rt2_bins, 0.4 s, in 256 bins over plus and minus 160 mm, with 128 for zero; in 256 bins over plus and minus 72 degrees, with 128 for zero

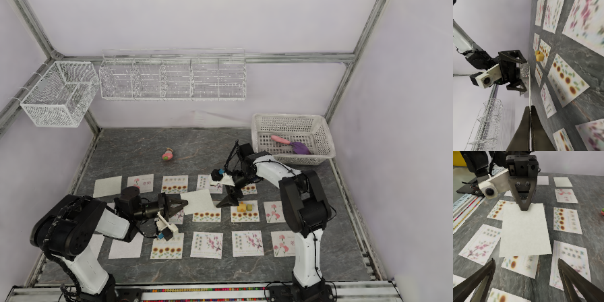R 323 -33 94, -21 80 -57, 97 24 -2, 91. L 287 84 93, 28 -95 -15, -7 14 -99, 2. Camera -109 -56 883, 63 -2 -78, -2 -100 1

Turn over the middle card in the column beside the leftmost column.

0 63 117 130 119 126 121 0 128 151 130 130 162 142 255
